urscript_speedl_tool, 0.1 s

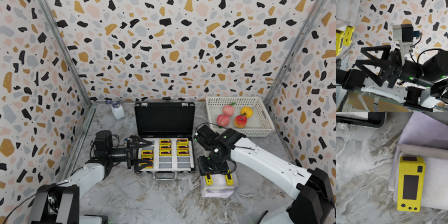R 164 726 328, -8 100 3, 99 7 14, 59. L -75 672 384, 99 7 10, 3 -94 35, 94. Camera 873, 0 74 67, 100 0 0

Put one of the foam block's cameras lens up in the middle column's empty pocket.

speedl(in_tool([0.004, 0.000, -0.002, 0.00, 0.00, 0.00]), a=5) # right
rq_move(93) # right
speedl(in_tool([0.003, 0.022, 0.003, -0.01, 0.00, 0.05]), a=5) # left
rq_move(1) # left
